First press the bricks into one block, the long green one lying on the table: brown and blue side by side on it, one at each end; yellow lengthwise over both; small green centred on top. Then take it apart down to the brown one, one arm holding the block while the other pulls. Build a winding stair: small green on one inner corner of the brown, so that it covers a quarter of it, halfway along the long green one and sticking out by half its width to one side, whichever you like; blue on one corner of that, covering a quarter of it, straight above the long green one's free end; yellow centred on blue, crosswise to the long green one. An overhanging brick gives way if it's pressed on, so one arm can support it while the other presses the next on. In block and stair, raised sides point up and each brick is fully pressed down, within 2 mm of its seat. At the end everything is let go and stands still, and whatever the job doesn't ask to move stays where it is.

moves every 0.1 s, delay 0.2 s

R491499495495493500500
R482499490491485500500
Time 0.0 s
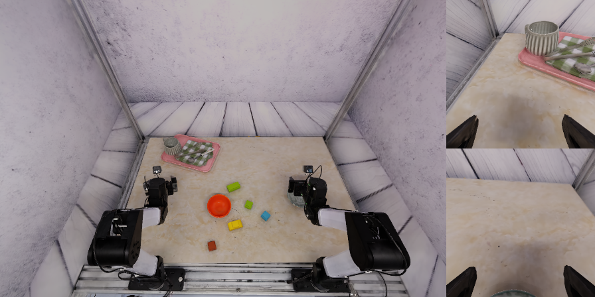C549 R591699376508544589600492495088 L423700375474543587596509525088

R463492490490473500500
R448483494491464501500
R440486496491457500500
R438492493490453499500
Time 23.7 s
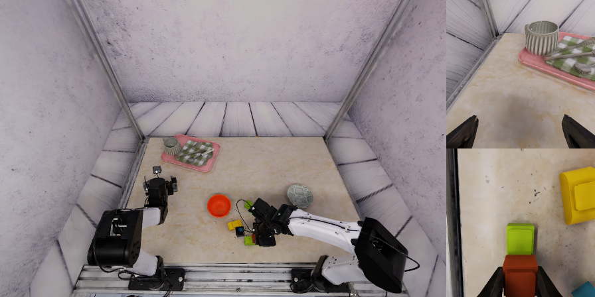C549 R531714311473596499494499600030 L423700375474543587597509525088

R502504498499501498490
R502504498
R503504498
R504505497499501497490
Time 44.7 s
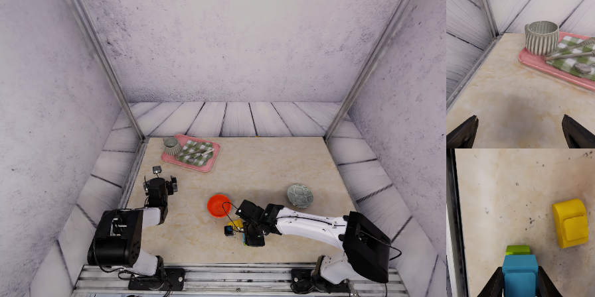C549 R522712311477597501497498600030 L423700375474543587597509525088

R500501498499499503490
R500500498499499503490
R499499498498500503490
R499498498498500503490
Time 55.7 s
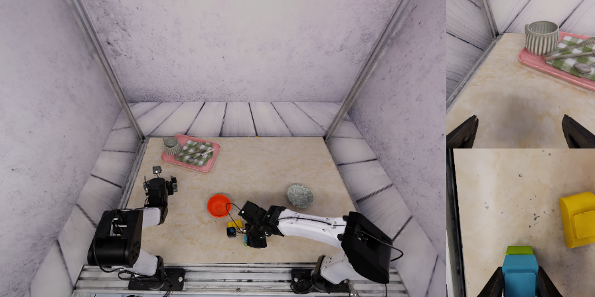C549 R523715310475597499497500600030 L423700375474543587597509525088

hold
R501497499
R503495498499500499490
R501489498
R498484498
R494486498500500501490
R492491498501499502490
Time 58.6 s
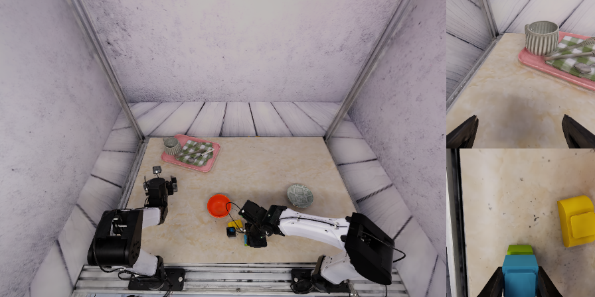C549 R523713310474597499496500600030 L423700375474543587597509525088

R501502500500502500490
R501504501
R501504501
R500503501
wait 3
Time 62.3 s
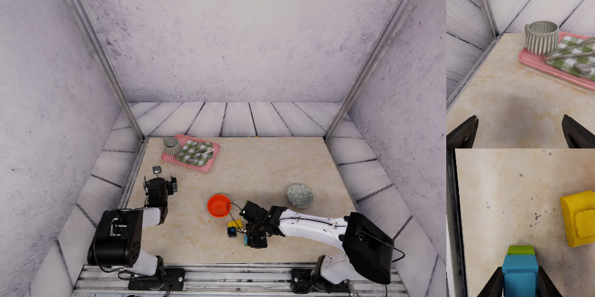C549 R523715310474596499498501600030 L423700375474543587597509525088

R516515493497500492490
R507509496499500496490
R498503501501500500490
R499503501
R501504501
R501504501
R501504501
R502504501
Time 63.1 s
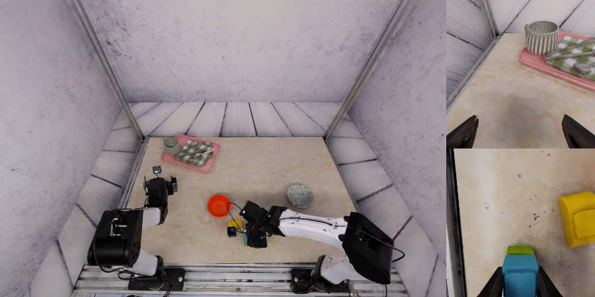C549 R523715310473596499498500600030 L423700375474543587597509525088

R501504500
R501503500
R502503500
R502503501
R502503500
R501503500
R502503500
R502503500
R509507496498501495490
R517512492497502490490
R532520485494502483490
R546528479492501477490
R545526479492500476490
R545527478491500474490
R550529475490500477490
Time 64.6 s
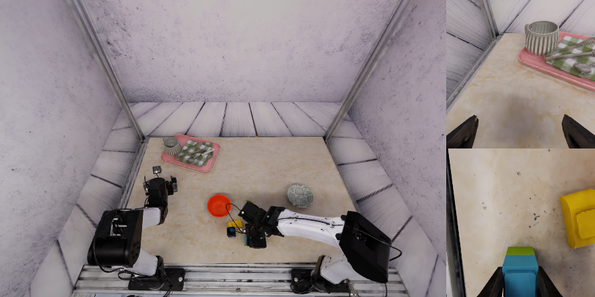C549 R523716310475597499499500600031 L423700375474543587597509525088

R556530473489501481490
R554528475490501480490
R553529474490501476490
R534518483493500483490
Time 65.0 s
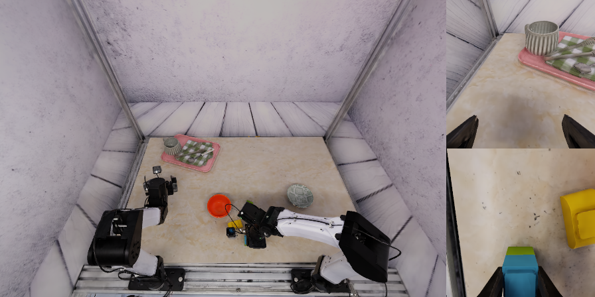C549 R523716310474597500499499600031 L423700375474543587597509525088

R516509491496499491490
R507502497499500497490
R498498501500500501490
R498499501
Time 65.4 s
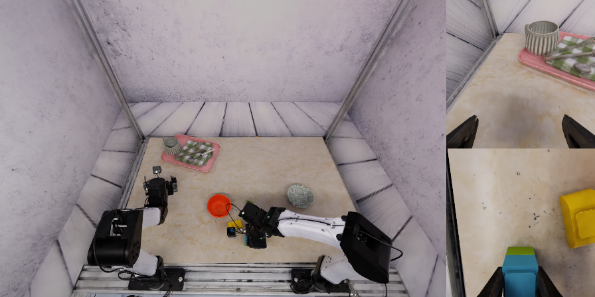C549 R523716310475597500499500600031 L423700375474543587597509525088

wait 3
R500499500500500500530
R500499500500500500530
R500499500500500500526
R499497499
R499496499
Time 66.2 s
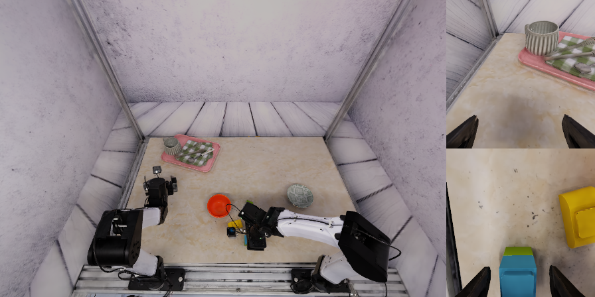C549 R524717310476597501500499600059 L423700375474543587597509525088

R499496499
R499496499
R499496499
R499496499
R499496499
R499497499
R499498499
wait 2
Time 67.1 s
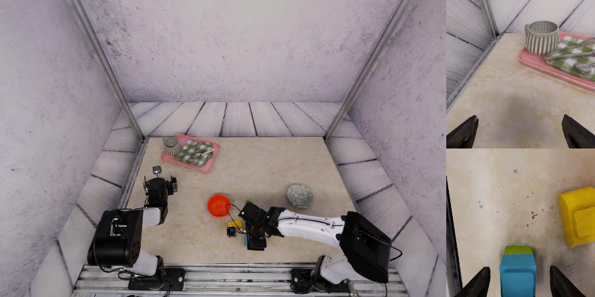C549 R524716310476597501500499600059 L423700375474543587597509525088

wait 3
R502494498499499499500
R504489496498498498500
R500475496498494503500
R495465498498490508500
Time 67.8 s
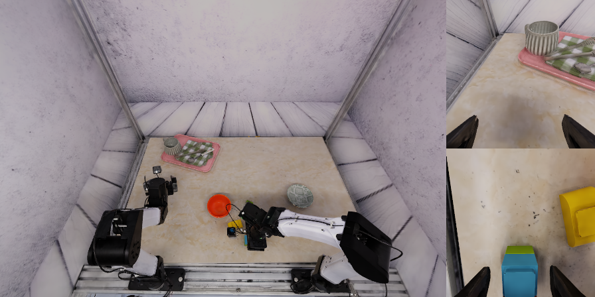C549 R524715309476597499500500600059 L423700375474543587597509525088

R484461513499483517482
R475463527499479524482
R472478541499479525490
R470492544499479524500
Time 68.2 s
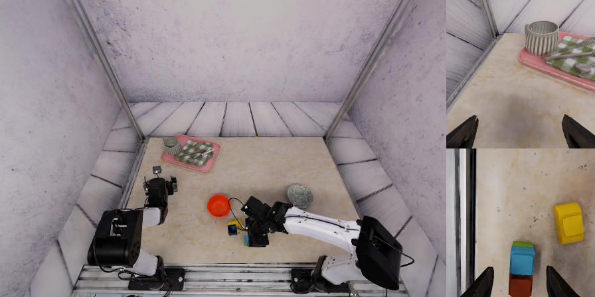C549 R521704313463593496490501600042 L423700375474543587597509525088

R474511537499482519500
R478521530500486516500
R485524518501490510500
R489524512501494507500
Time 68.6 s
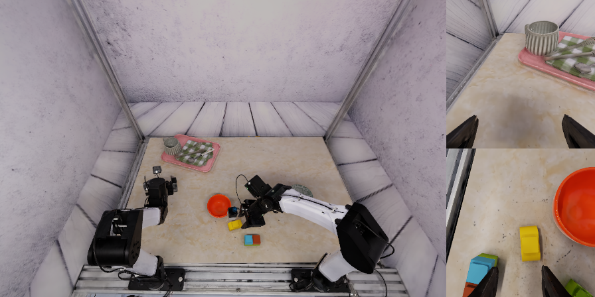C549 R515705325449585487478501597042 L423700375474543587597509525088

R494520505501496504500
R498520500499497501500
R501517498
R502515498
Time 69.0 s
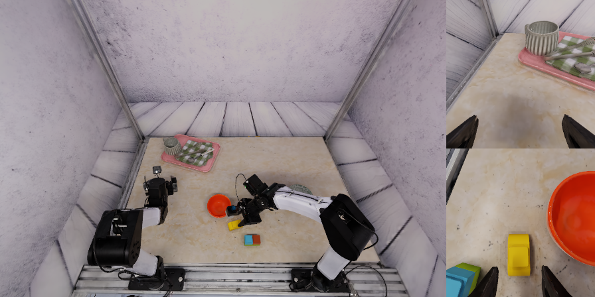C549 R513709328445582486474499597042 L423700375474543587597509525088

R502512498
R502511498
R502511498
R502511498
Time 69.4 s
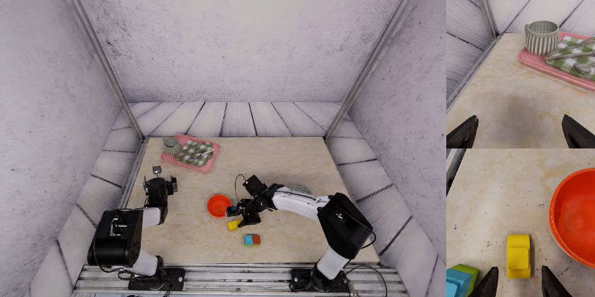C549 R513710328445583486474499596042 L423700375474543587597509525088

R503510498
R502506499
hold
hold
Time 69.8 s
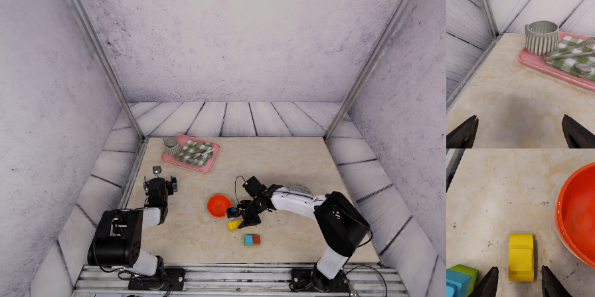C549 R513713327446583483472501596042 L423700375474543587597509525088

hold
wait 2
R497505502501501501500
R494509503502501501500
R494510503
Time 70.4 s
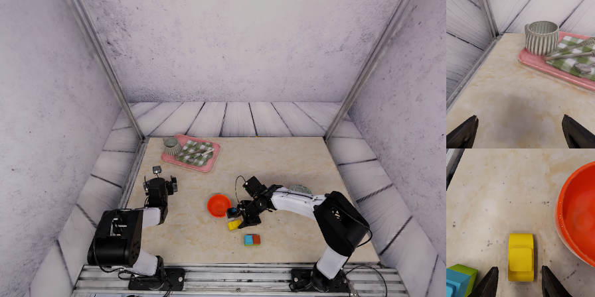C549 R513713327446582484472500596042 L423700375474543587597509525088

R495510501
R496509501
R497509499
R497509499
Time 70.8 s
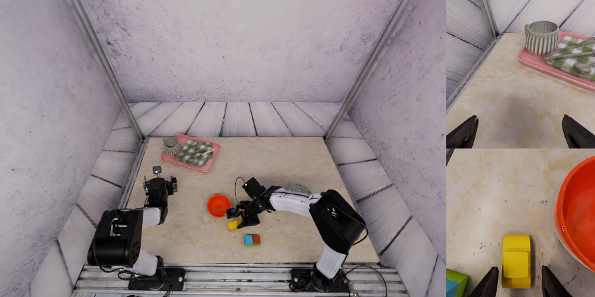C549 R512716328445582485472499596042 L423700375474543587597509525088

R497509498
R498509497499502499500
R498507496
R498504497
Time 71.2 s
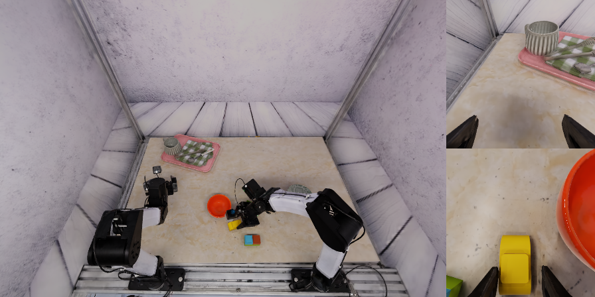C549 R512719328444582485472499596042 L423700375474543587597509525088

R498502498
R498501498
R499501498
R499501497
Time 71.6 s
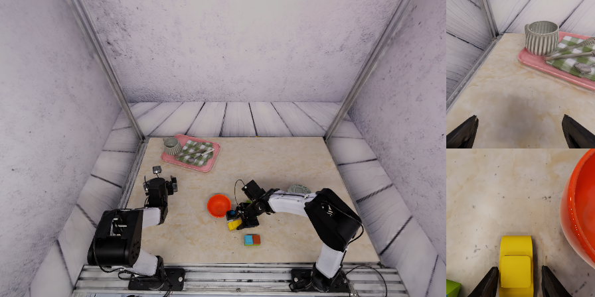C549 R512720328444582485473499596042 L423700375474543587597509525088

R499501498
R500501499499500498460
R501501501500500498460
R501501501500500498470
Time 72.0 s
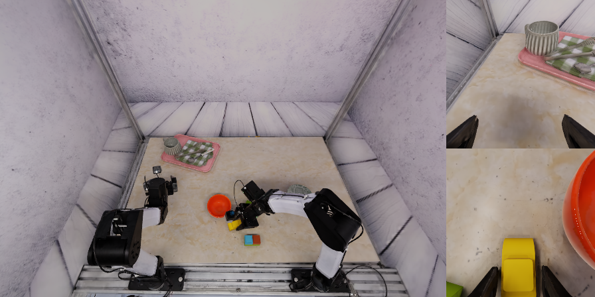C549 R511720327444582485473500596031 L423700375474543587597509525088

R501501501500500499470
R501501502500500499470
R500500502
hold
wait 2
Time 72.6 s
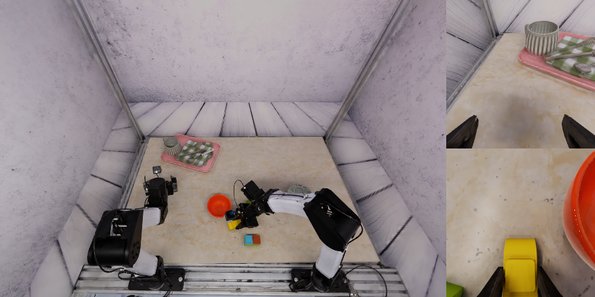C549 R511720327445582484473501596031 L423700375474543587597509525088

hold
R503493499499501498490
R506485496498502496490
R507470495497506497490
R507455495498510499490
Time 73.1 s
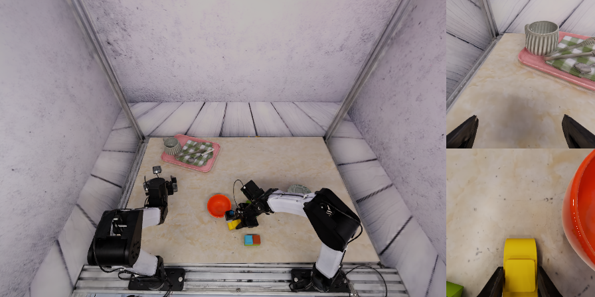C549 R512720327447583484474502596031 L423700375474543587597509525088

R513446489500514502490
R520445483501516504490
R530459473500516503490
R537476466498514501490
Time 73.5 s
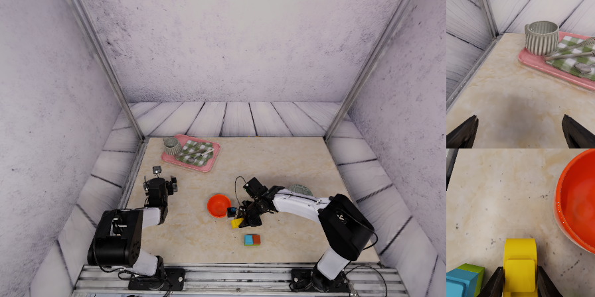C549 R515707326446584491485501599031 L423700375474543587597509525088

R534488468497512501490
R529491473499509503490
R517498481500506504490
R509506486501503504490
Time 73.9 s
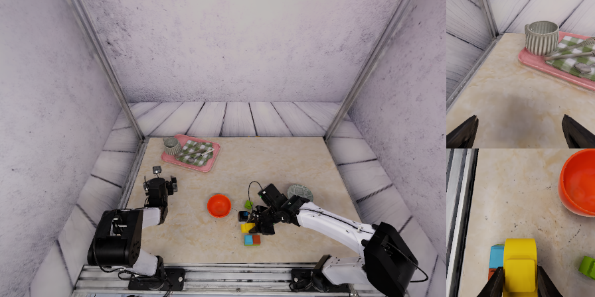C549 R526701316445584497496501600031 L423700375474543587597509525088

R502512491501502504490
R499512495501501504490
R495505499502501505490
R493501500503500505490
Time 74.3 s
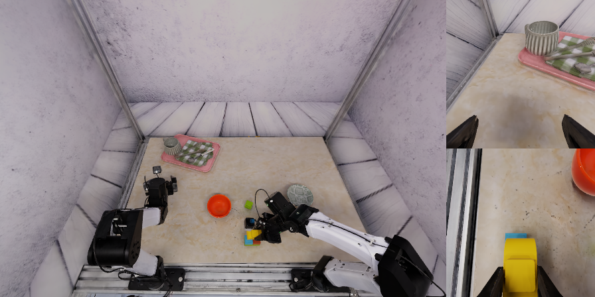C549 R530706311446584497499503600031 L423700375474543587597509525088

R493501499502500505490
R495503497501500504490
R496503497501500504490
R496502497500500503490
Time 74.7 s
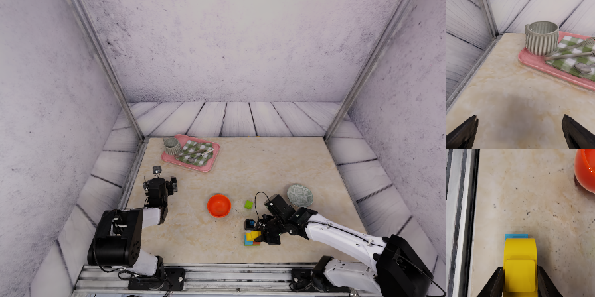C549 R530707311445584499499501600031 L423700375474543587597509525088

R496501498501500503490
R496500498501500504490
R496499498501500504490
R496499498500499504490
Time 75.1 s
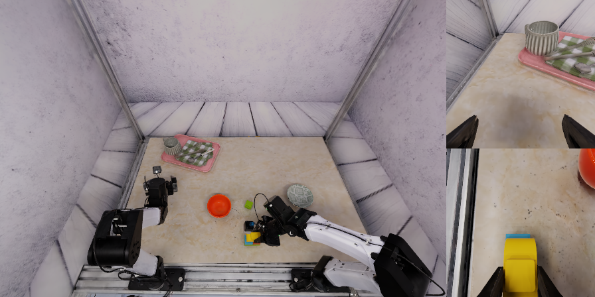C549 R529708311446584499500501600031 L423700375474543587597509525088

R496498498501499504490
R496497498501499504490
R496497498501499504490
R496496498500499504490
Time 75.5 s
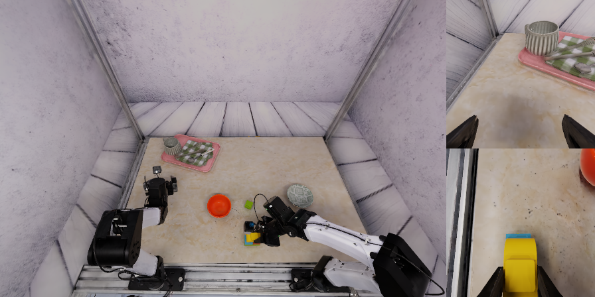C549 R529709311446584499500501600031 L423700375474543587597509525088

R497496498500500503490
R497496498
R498497499
R499498499
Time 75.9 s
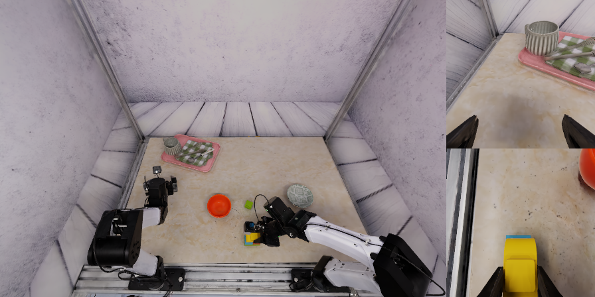C549 R529709310444583499499501600031 L423700375474543587597509525088

hold
hold
hold
R499502500
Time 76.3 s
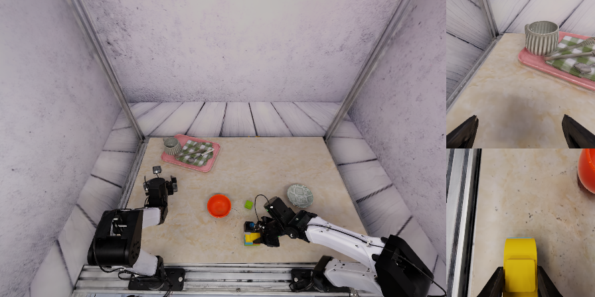C549 R528708310443582499499501600031 L423700375474543587597509525088

R498503500
R499504499
R500504499
R501505499
R500503500
R500503501
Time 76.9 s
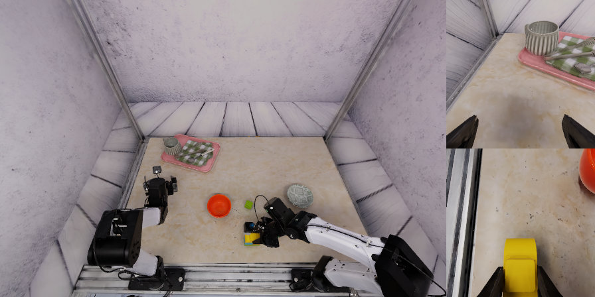C549 R528708310443582499499501600031 L423700375474543587597509525088

R500503501
R500504501
R501505500
R502507499
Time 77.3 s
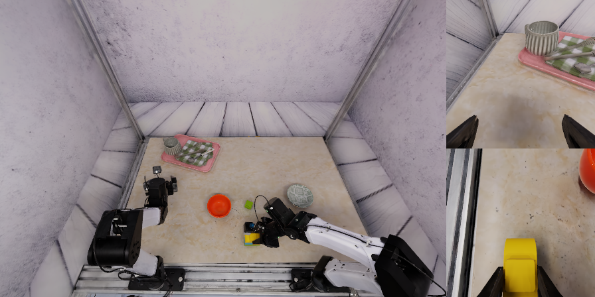C549 R528708310442582499499501600031 L423700375474543587597509525088

R503507499499500498490
R504507499499500497490
R505507498499500496490
R505507498498500496490
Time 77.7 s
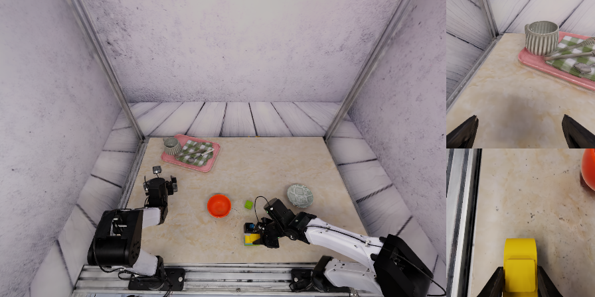C549 R528709310442582499499501600031 L423700375474543587597509525088

R505507498498500496490
R502504500499500498490
R500501501500499499490
hold
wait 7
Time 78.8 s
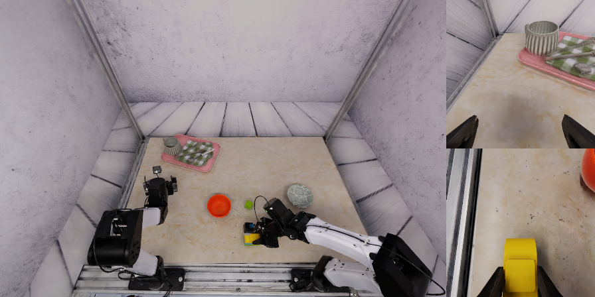C549 R528709310442582498499501600031 L423700375474543587597509525088

hold
hold
hold
hold
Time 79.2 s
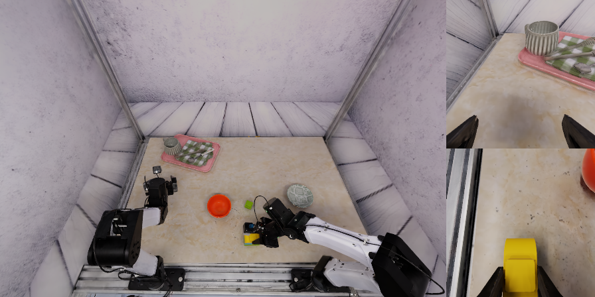C549 R528709310442582498498501600031 L423700375474543587597509525088

hold
R501499500
R502496500
R501496501
R501496502501502500490
R500497502
R500498503
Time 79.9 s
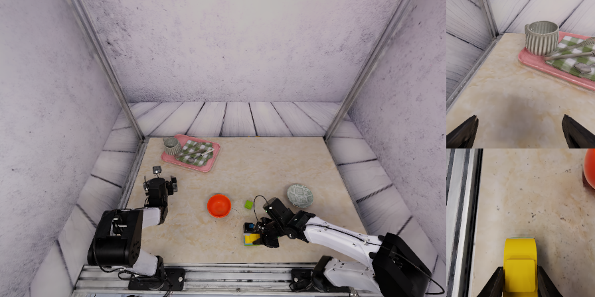C549 R528709309444583497498502600031 L423700375474543587597509525088

R500499503
R500499503
R499500502
R499500502
R500501502
R501502502
R502504501500501500490
R503506500500501499490
R504506499
R504507499
R502504500
R500501501501501501490
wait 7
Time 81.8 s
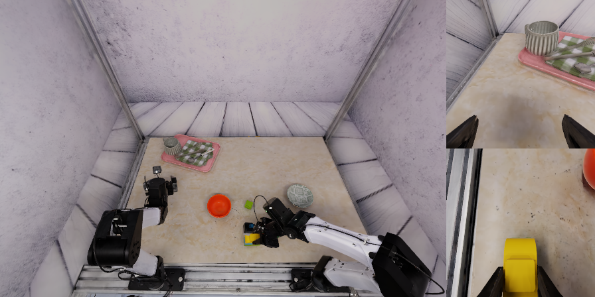C549 R528710310443582498498501600031 L423700375474543587597509525088

hold
hold
hold
R512512494496501493490
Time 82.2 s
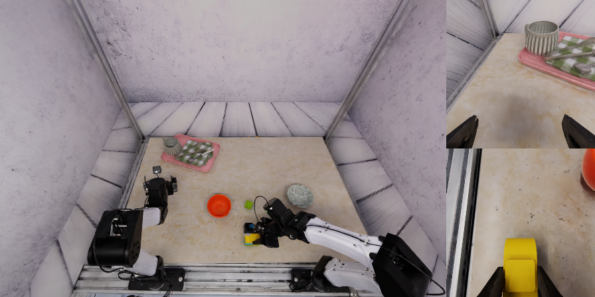C549 R528710310443582499498501600031 L423700375474543587597509525088

R523522487493502487490
R545537474488504475490
R566550460482504465490
R571552456481503460490
R574552454480502456490
R571549454480503463490
R572552453479505468490
R574551453480505465490
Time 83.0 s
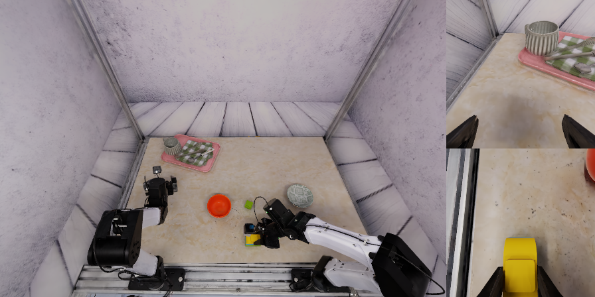C549 R529711309446584498499501600031 L423700375474543587597509525088

R576550452480504461490
R548536469486502473490
R520521486493501487490
R506507496497500495490
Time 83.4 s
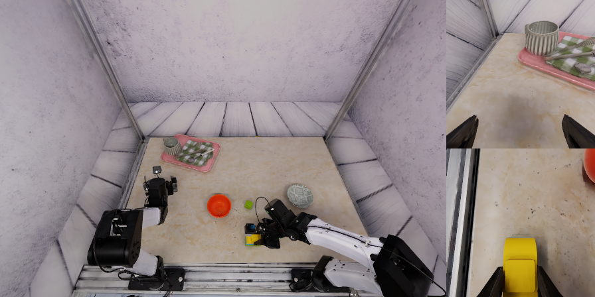C549 R530711309444583499500501600031 L423700375474543587597509525088

R492496503501499503490
R493497503
R495500502
R496500502
R497500501
R497500501
R497500501
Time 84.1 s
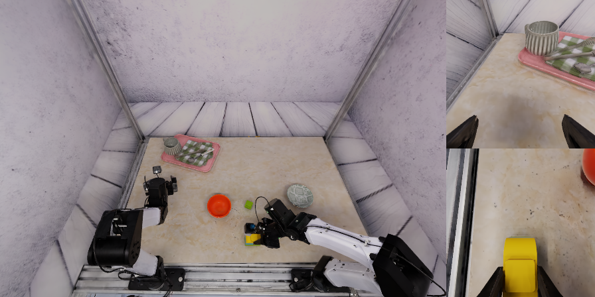C549 R529711310443582500500500600031 L423700375474543587597509525088

R497500501
R498500501
hold
hold
hold
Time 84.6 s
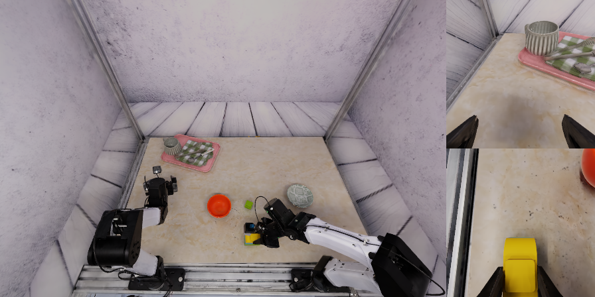C549 R529711310443582499500501600031 L423700375474543587597509525088

hold
R513512491496501492490
R526524482492502484490
R552539467485503471490
R576553451479504459490
R582553447478503455490
R588552443477502451490
